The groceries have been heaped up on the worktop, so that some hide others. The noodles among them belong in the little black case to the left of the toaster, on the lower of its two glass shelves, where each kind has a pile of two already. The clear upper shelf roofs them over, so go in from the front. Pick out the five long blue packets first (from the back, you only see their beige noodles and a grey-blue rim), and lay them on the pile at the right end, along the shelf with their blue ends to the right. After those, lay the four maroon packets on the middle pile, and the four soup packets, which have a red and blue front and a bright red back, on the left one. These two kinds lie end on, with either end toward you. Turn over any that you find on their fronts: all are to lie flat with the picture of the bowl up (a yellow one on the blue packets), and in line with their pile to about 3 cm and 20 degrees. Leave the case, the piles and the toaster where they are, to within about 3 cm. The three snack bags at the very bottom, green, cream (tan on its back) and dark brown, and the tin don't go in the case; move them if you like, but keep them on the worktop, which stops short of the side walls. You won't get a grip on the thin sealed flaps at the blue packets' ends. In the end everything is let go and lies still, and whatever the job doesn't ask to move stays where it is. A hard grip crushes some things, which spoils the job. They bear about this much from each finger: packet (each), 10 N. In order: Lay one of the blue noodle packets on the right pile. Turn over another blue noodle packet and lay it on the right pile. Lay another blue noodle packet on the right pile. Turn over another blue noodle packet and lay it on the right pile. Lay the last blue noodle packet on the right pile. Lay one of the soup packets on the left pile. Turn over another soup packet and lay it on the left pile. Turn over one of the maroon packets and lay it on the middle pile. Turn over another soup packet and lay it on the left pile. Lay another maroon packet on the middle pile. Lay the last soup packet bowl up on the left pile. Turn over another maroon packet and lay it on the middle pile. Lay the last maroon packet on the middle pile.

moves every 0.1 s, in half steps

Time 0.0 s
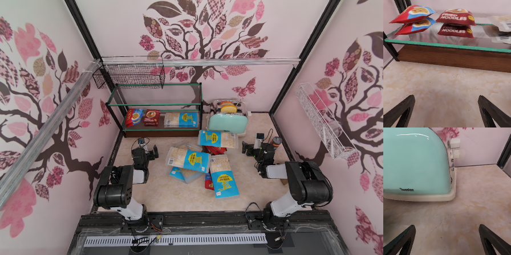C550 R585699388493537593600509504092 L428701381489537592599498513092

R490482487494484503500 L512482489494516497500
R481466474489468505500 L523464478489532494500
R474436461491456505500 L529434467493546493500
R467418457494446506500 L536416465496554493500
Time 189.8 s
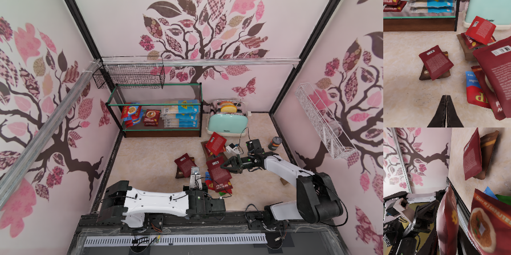C550 R531679337403521487520598509026 L500678320498557582600502501000

R433432575539506515500 L401434495548496510500
R430432578538508516500 L411442505547496508500
R446446568529510513500 L432456507535498508500
R458468551513508507500 L436462514541502499500
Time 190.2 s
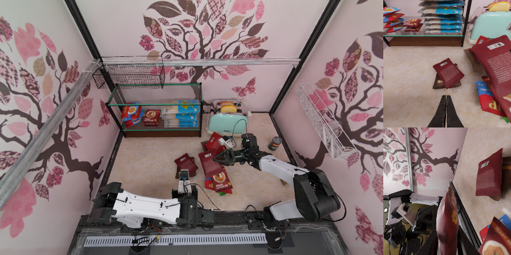C550 R522673344402516488513597522026 L489672319496541591600501504000

R467480532500508503500 L432464527545504490500
R475486524545500507500 L430468537550504483500
R483488522593494511500 L441468543550504474500
R491490525637490516500 L458466543545502468500
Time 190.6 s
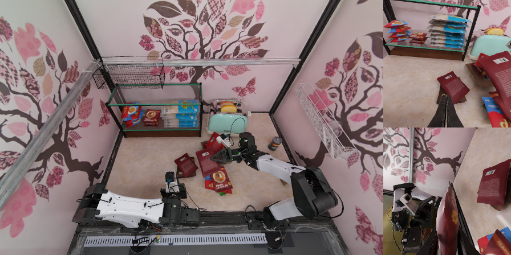C550 R520672344402515487509591540026 L479670324501523597599489502000

R492492524658486518500 L467464543538500467500
R494494522669484518500 L478484526524502496500
R492494521675484518500 L484506512512504527500
R494496520676482519500 L491506514512504536500
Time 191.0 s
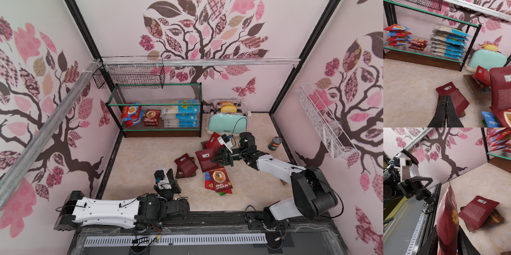C550 R520671344402515488494540592026 L474668328504513599598482498000

R494496520678482518500 L487502521513502531500
R494496520678482518500 L484498521514502526500
R494496520676482519500 L493490515511502523500
R494496520676482519500 L504494507506500475500
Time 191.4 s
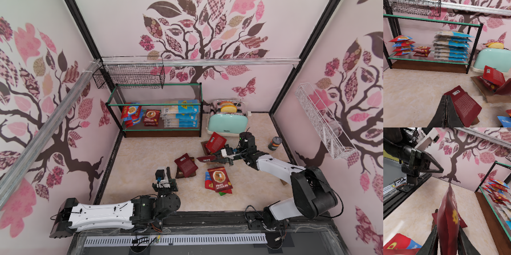C550 R520672344402515488483460590026 L470668330502508600600491499000

R494496520675482518500 L507504504502496426500
R472486535641492517500 L504504502498494388500
R451474553609502518500 L501508501497492370500
R448472555573508516500 L501510501497494392500
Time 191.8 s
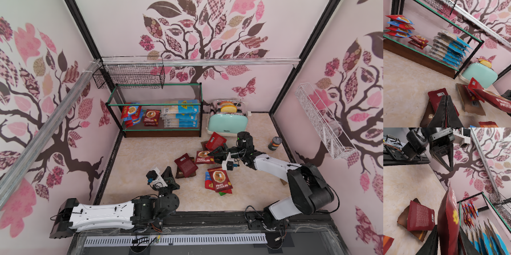C550 R516672345402513488483414548026 L471667331502507600585447502000

R438470562556512515500 L501510501497494401500
R429468565546514517500 L500510500498494405500
R416472569543514517500 L500510500498494402500
R435474559534514515500 L499510501497496422500
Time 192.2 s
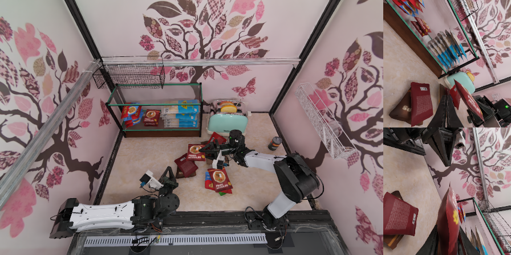C550 R506671351401510490487406531026 L471667331502506600556417504000

R436478558531514515500 L499510501497496422500
R431478558531514515500 L499510501498496416500
R417484560534514515500 L499510501498494408500
R434486549527514513500 L499512501497496425500
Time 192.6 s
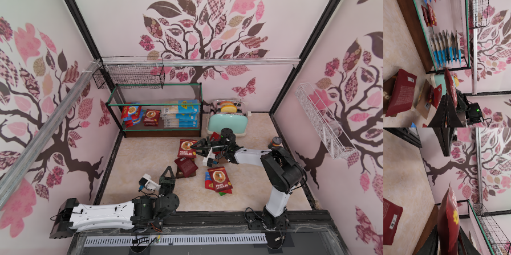C550 R494672357401506491492402518026 L471667331501506600514401506000

R435486551529516513500 L500500508503500442500
R431484555531516515500 L501490516508504453500
R422484558534514515500 L505482520514506459500
R447486546525514512500 L509482533518502475500
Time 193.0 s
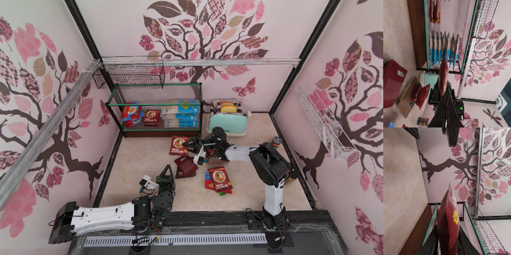C550 R483672361400503491496400506026 L469666333500503600491400503000

R474486533517514509500 L515486541520498489500
R492482527511514509500 L512490536517498498500
R494482525510514507500 L515490527511500500500
R494482525508512509500 L511486520507502499500
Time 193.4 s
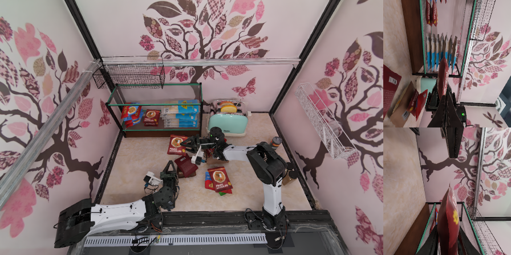C550 R482672362400503492497400503026 L471668339495498600493400498000

R495484524507512507500 L508492520503498503500
R495486521506510506500 L509496519500498506500
R497492514501508504500 L512496516500500506500
R497498508 L510498516500500506500
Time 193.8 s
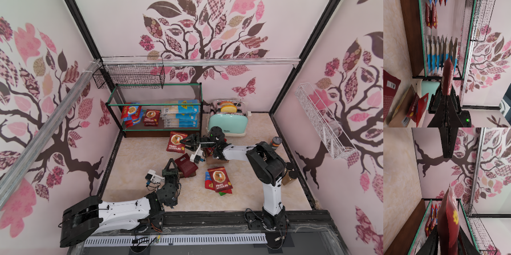C550 R481670365400500497500400499026 L472669342492499600496400499000

R498500504 L508500514500500506500
L510500516498498507500
L508498511
L506494506
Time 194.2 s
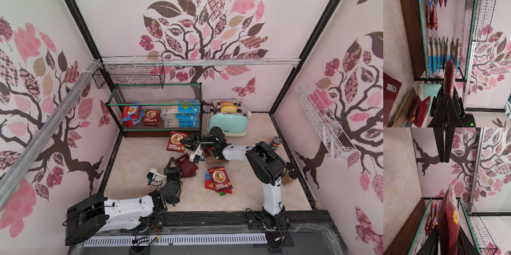C550 R481671366400499498501400500026 L473670344490500599499400500000

L503496503
L503496500
L504496502
L504496502
L503496500
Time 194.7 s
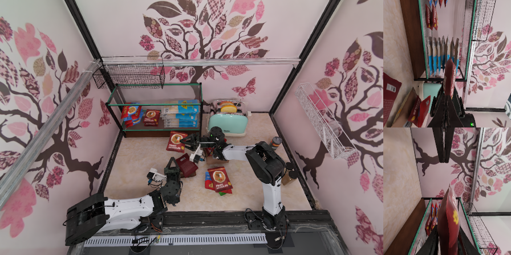C550 R481670366400499498501400500026 L473669344490500599500400500000

L501496501
hold
hold
hold
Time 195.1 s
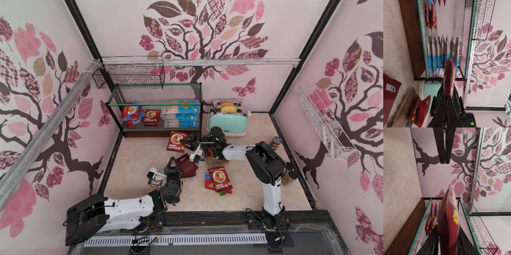C550 R481670366400499498501400500026 L473669345491500600500400500000

hold
L500500500501500499540
L499500501500498500540
L508494517503504503540
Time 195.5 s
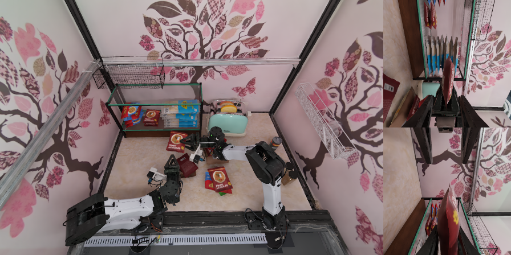C550 R481670366400499498501400500026 L473669345491499600500400499043

L518490533506508506520
L522492549504508507512
L524494554503508509500
L519492537503508506500
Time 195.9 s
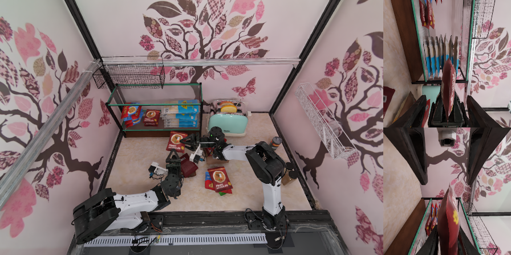C550 R481670366400499498501400500026 L474669351491498600504400499058

L518496533503506503500
L515498530
L511498534
L509498524
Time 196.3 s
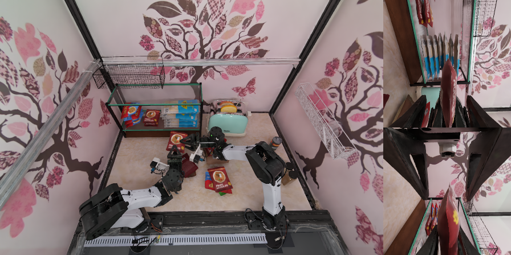C550 R481671366400500498500400500026 L475669357491498600506400498058

L508496520
L509500519500502500500
L508500520
L508500520
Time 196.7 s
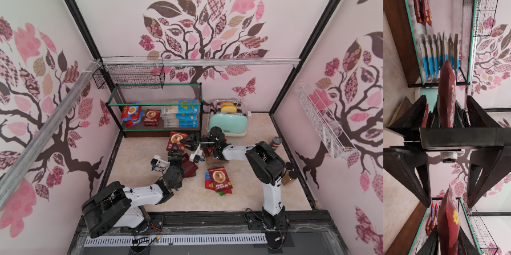C550 R481671366400500498500400500026 L475668360492497600505400498058

L505502520
L504502518499500501500
L505504511
L506502506
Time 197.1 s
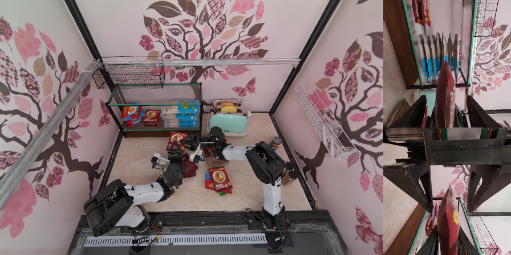C550 R481671366400500498500400500026 L475668362491497600505400498058

L506506503
L506506503
L506506503
L506506503
L504506502
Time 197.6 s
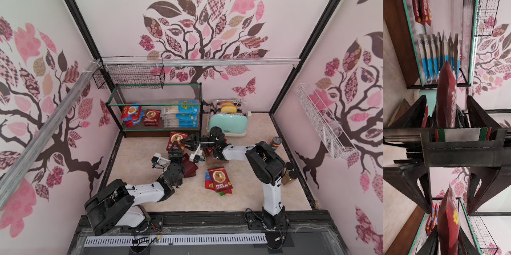C550 R481671366400500498500400500026 L475668363491498600506400498058

hold
hold
hold
hold
L500500500501500499466
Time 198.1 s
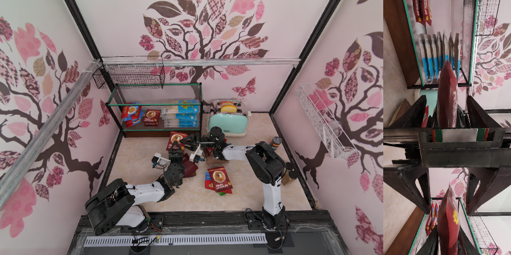C550 R481671366400500498500400500026 L476668363492498600506400499051

L500500500501500499466
L500498500501500499481
hold
hold
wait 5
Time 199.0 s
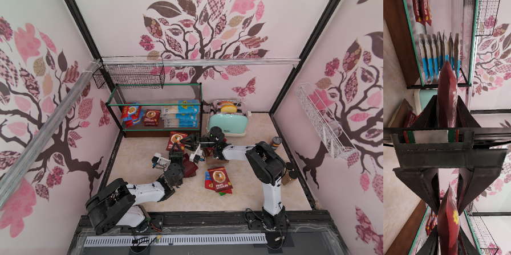C550 R481671366400500498500400501026 L476668363491498600506400498026

R500500500500500500510
R500500500500500500510
R530498496501496501506
R560496490503494500500
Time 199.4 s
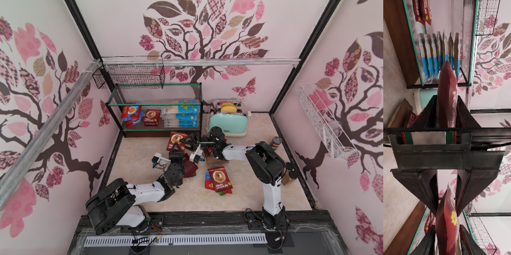C550 R482670365400499497501400500036 L476668363492498600506400498026

R585494482503492500500
R577490488503494500500
R578492495501500499500 L476506507494502503500
R579504499496506496500 L452514513489508505500
